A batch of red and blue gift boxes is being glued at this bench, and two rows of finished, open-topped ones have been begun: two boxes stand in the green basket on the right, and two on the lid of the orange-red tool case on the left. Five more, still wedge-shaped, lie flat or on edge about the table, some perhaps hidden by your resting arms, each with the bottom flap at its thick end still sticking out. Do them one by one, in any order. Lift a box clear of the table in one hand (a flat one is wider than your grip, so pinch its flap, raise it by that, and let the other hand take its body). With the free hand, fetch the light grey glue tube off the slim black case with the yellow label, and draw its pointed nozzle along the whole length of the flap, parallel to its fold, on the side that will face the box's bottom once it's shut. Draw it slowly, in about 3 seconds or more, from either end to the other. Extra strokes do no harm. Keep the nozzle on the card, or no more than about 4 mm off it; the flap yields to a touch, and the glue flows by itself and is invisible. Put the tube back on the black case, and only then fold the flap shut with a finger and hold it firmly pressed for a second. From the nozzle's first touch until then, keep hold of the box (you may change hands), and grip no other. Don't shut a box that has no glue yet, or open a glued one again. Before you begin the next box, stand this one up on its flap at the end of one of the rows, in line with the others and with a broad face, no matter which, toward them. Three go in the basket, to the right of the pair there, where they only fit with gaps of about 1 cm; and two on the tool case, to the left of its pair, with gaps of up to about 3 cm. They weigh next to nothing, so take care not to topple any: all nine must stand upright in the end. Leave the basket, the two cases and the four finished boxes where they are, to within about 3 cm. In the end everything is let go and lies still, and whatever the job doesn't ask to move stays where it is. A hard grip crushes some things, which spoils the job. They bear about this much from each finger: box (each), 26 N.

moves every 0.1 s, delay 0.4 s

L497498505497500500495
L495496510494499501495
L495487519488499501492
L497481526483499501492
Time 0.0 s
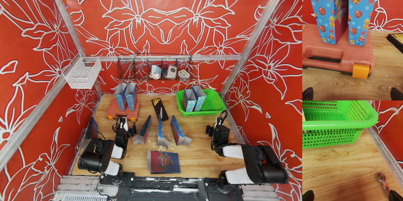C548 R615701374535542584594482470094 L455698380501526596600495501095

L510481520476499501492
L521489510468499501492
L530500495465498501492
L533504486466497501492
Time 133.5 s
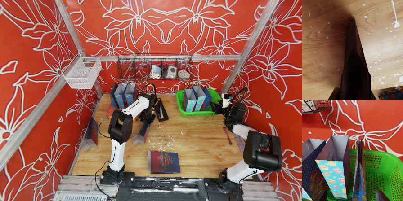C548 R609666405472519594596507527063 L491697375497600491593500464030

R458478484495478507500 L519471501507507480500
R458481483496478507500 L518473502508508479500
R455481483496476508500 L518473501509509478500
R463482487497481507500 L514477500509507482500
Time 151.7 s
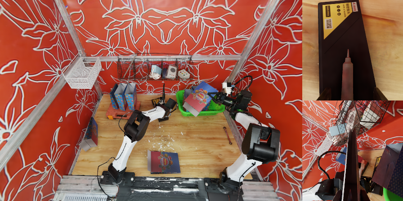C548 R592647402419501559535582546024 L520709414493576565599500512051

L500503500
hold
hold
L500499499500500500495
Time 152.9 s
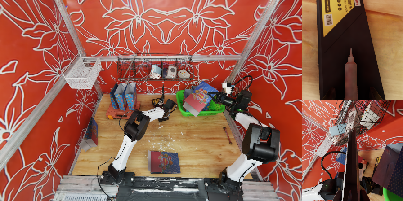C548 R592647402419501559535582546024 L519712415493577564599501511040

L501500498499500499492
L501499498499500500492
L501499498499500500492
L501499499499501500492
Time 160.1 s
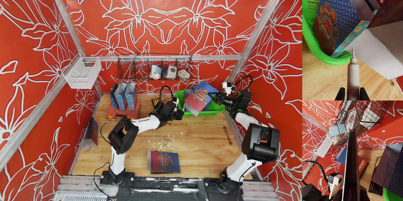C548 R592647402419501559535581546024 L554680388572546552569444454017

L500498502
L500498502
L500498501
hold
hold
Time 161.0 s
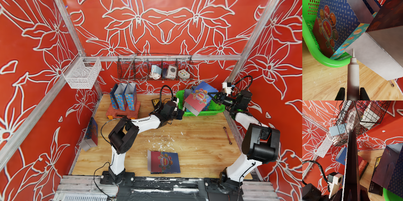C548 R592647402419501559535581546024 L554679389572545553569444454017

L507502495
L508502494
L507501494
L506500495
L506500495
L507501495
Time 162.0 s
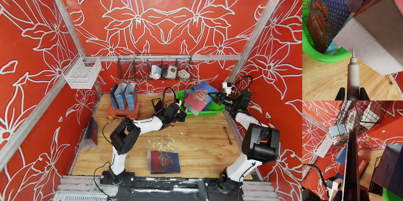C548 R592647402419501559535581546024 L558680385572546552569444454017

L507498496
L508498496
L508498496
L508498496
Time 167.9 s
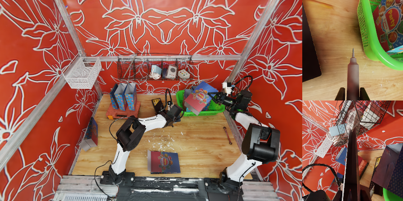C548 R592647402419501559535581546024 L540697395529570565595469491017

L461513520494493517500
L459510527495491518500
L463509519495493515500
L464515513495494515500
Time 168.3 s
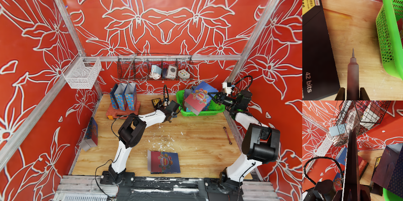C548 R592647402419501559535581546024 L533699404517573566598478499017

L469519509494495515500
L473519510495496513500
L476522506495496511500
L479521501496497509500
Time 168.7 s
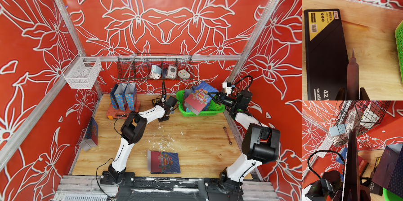C548 R592647402419501559535581546024 L526699412505575566599487507017

L484519498496498507500
L486518498497499506500
L487515498497499505500
L487515498497499505500
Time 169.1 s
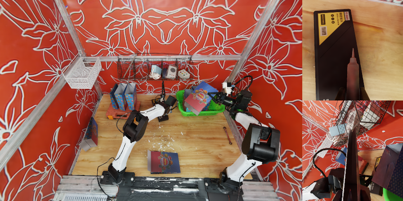C548 R592647402419501559535581546024 L522704416498576565599494510017

L486518497497499505500
L486521496497499505500
L486521495496499506500
L486519496496499506500
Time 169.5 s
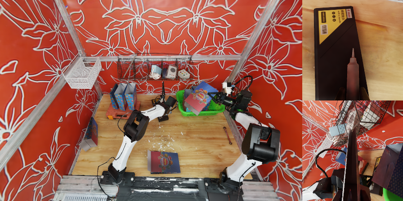C548 R592647402419501559535581546024 L522706416497576565599495511017

L486517496496499505500
L486513496497499505500
L486512496497499505500
L486512495497499505500
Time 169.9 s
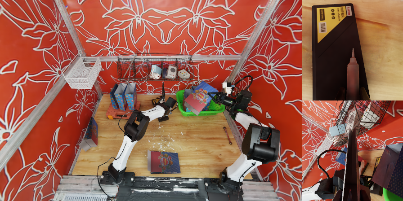C548 R592647402419501559535581546024 L522709416497576565599495511017

L485512495497499505500
L485512495496499505500
L485511495496500505500
L487508496497500505500
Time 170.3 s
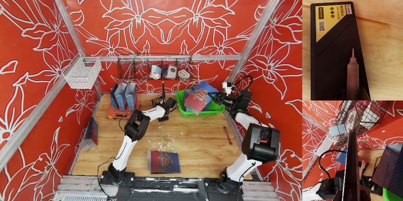C548 R592647402419501559535581546024 L522709416497576565599495511017

L490506496497500504500
L495502497498500503500
L499500498
hold
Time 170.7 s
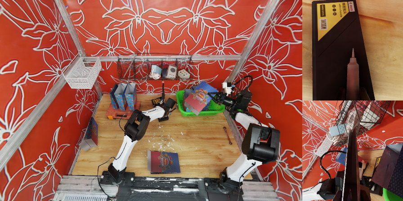C548 R592647402419501559535581546024 L521711416495577564599497511017

L500499499500500500532
L500499499500500500532
L500499499500500500519
hold
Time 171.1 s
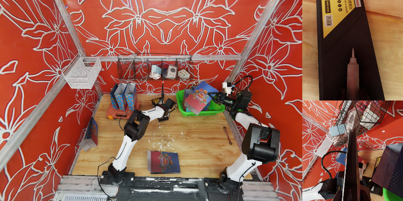C548 R592647402419501559535581546024 L519712415493577563599499511017

hold
hold
R502492501499501500500 L501493500
R503484503497501501500 L501488500
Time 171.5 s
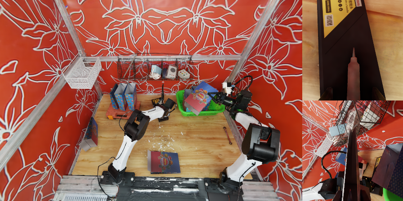C548 R592647402419501559535581546024 L518712415493578563599500511047

R508465506494502502500 L501474500
R512448509492502504500 L501460500
R516438509488503505500 L504449502505502497500
R517438509483504508500 L506443502510504495500
R517453508478504510500 L510446502516507493495
R517471510473504512500 L513455501519509492495
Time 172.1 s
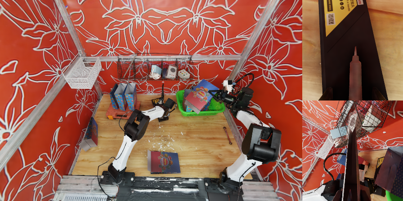C548 R593641404419502559534583544024 L518712415491579561599502511047

R516497513471504512500 L514468503518508492492
R518515515468504514500 L522468504521510490492
R519524515468505516500 L530462503525512488492
R521530521472505515500 L537454500528513487492
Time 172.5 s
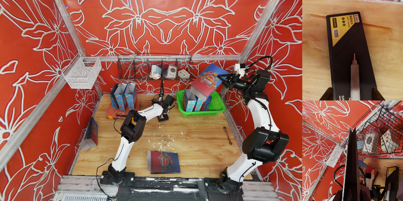C548 R598610405422502562534585540024 L517699414496574567600499508043

R521534526476505514500 L543446500531514485492
R517531526483503510500 L548441500533513484492
R513526524488502508500 L548442497533513484492
R509516516493502505500 L549442495533513484492
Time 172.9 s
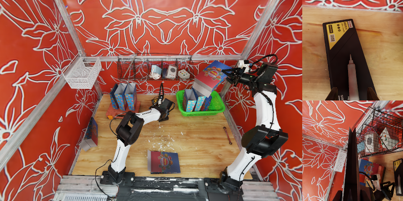C548 R602609408423507564526594521024 L519699412503566575600496499033

R506509510496501502500 L549441492533512484492
R505505507 L537449495526509486492
R505506507 L537454493524509487493
R505511507 L537463491523509488494
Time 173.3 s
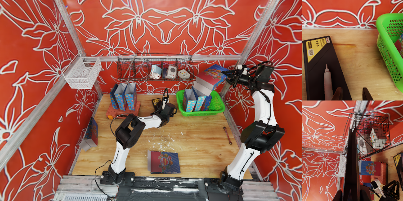C548 R606616414425510565516599503024 L532691409521543588598489482020

R505514508 L533474491519508491495
R505512507 L538475486520509491495
R503507504 L540470484522510490495
R502501501 L536468487521509490500
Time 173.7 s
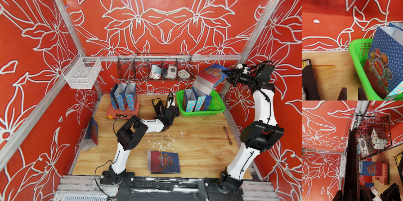C548 R606615414425510565516599504024 L542678408532519593594484471009

R500497499 L539463486522509489500
R499496499 L541457485524510488500
R499498499 L537458485522509489500
L539460482523510489506
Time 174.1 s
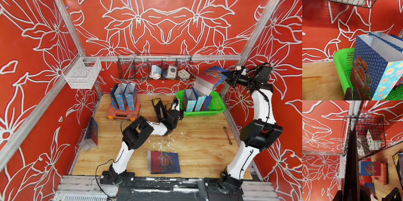C548 R607618416425511565515599501024 L551677405538507592592485463000

L540461480524511490500
L535464482522510491500
L536465480523511491500
L538463479525512491500
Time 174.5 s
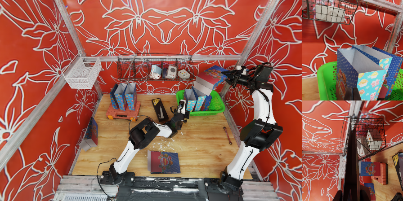C548 R608618416425511565516599501024 L561671402543489590589487456000

L532467481521511492500
L531469479522511493500
L529470479523511494500
L527471481521511494500
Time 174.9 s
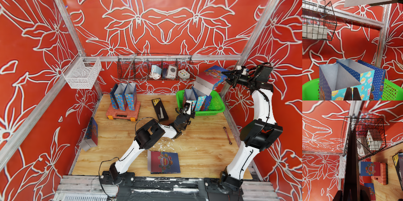C548 R608618416425511565516599501024 L572663400547468582585490447000

L524476481521511496500
L521478482519510497500
L519479483519509496500
L516483484517509497500
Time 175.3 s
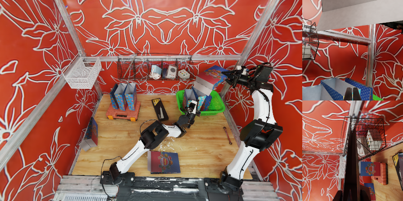C548 R608618416425511565516599501024 L579657398550454573581494442000

L512489485513507498500
L510491486512507499500
L509490489511506499500
L509489490512506498500
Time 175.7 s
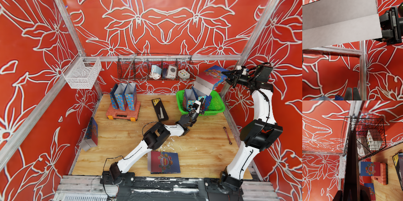C548 R608618416425511565516599502024 L585650396552440561577501436000

L508491492512506499500
L507495494510505500500
L505499495508505501500
L504500496507504501500
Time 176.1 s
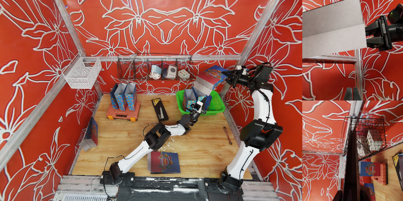C548 R608618416425511565516599502024 L588648395553436556575504434000

L504501496506504501500
L504502496505503501500
L504504496504503502500
L504504496504503502500
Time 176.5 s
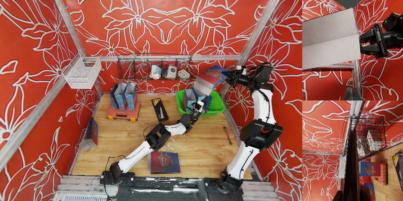C548 R608618416425511565516599502024 L589645394553431550573507432000

L503504496503503501500
L503504497503502501500
L501502498
L500499498
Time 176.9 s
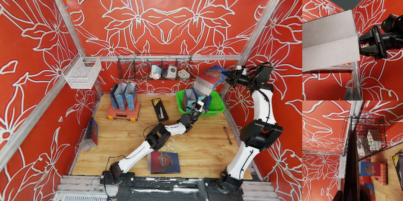C548 R608618416425511565516599502024 L589645394553430548573509432000

L498497499
L498496499
L498497500
L498497500
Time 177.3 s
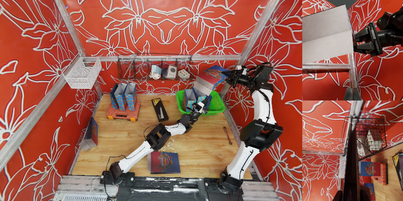C548 R607618416425511565516599502024 L590647393556430545571512430000

L499498500
hold
hold
hold
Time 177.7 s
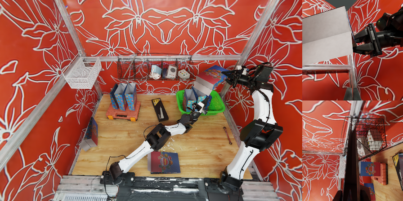C548 R607618416425511565516599502024 L590646393556430545571512430000

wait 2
L499496501
L498493501499500501500
L496485502498500502500
L494478502498500503500
L490468500498500503500
L486456497
L483454491
L482461488
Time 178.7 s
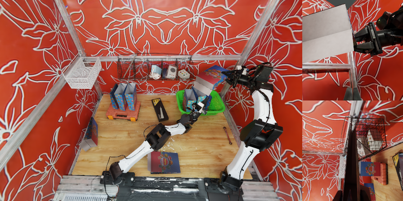C548 R607618416425511565516599502024 L590648394558433546571513430000

L483468487
L483468486
L484463487
L484458488502501498500
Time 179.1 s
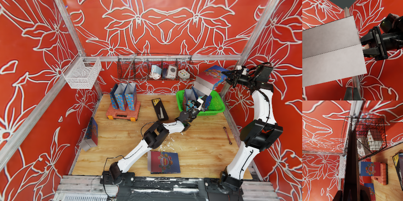C548 R607618416425511565516599502024 L586640394558434548571513431000

L487454490502501498500
L490454493
L494462496498502504500
L498471498494502509500
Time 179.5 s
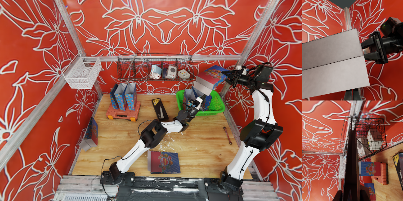C548 R607618416425511565515599501024 L584637392559435548571513431000

L499476498491503513500
L499481497489503516500
L500486498487503518500
L501492499485503519500
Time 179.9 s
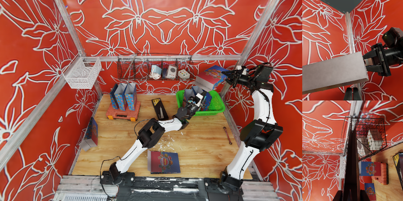C548 R607618416425511565515599501024 L582628392560437549571514431000

L503497500484503520500
L503501500484504521500
L503502500485504519500
L501496499486503516500
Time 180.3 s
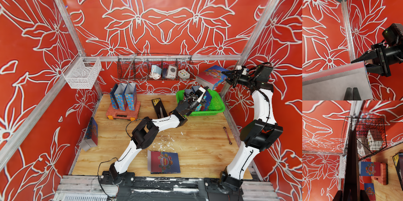C548 R607618416425511565516599502024 L582622392569452554568518429000

L499492497490503511500
L498491496493502507500
R498500499 L497490496496502503500
R498500499 L497489496497501501500
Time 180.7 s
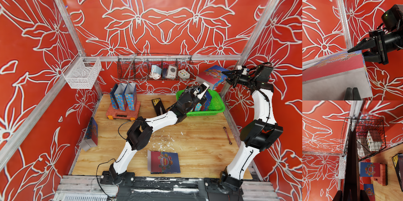C548 R608618416426511566516599502024 L583624393577471557563520425000

R497500499 L498488496
R497500499 L499488497
R497500499 L502487499
R497500499 L505487501
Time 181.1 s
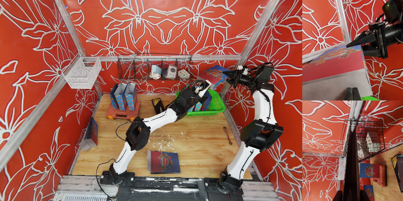C548 R609618416426511567517599502024 L584624393579481558561521424000

R496500499 L507487503500501497500
R494501499 L509487504501501496500
R490500498500497501500 L506487502501501495500
R486501497500495501500 L504487500501501495500
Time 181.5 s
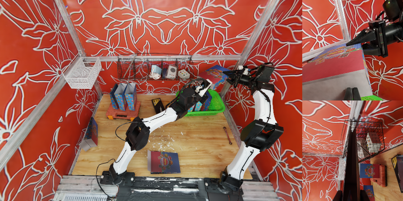C548 R610618416427511568516599502024 L585623394580485558560521423000

R483501496500494501500 L502487497501502495500
R482500495500493501500 L502486496501502495500
R482499495500493501500 L502486495502502495500
R482500495500493501500 L502486495502502495500
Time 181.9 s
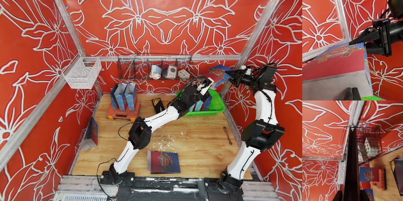C548 R613618417430511571517599501024 L587624396580486559561521423000

R482499495500493501500 L502486494502502494500
R482500495500493501500 L502486494502502494500
R482500495500493501500 L502486494502502495500
R482500495500493501500 L502486494502502495500
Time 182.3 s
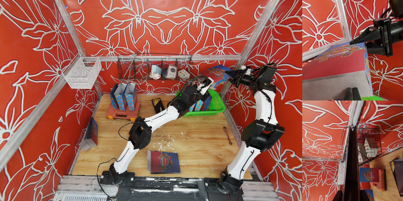C548 R613618417430511571517599501024 L587624397580486559561521423000

R483500495500493501500 L502486494502502495500
R483500495500493501500 L502486494502502495500
R483500495500493501500 L502486494502502495500
R482500495500493501500 L502486494502502495500
R483500495500493501500 L497487490502502495500
R483500495500493501500 L492488487502502495500
R482500495500493501500 L483490480502502495500
R484500495499494502500 L476490476501502496500
R490499495499496502500 L477489476501502497500
R501498497 L481489479501502497500
R510496499500504500500 L484490481501502497500
R514496502500506499500 L484490482500502497500
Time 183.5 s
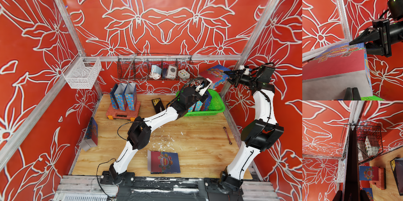C548 R610618417427511568517599503024 L584624395579484559561521424000

R514498504500507498500 L484485482501502496500
R512501506500506498500 L485480482502502495500
R511500506501506498500 L486479482502501495500
R508499505501504498500 L486481483502501496500
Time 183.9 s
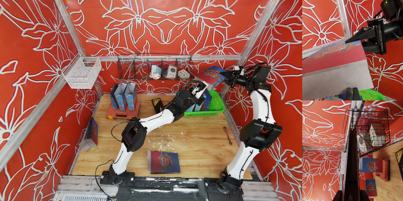C548 R604618414421509561514599503024 L579627392580486559561521423000

R504499504502503498500 L486484484501501497500
R502498502 L487485486501501497500
R501501502 L489484488501501497500
L491484489501501497500
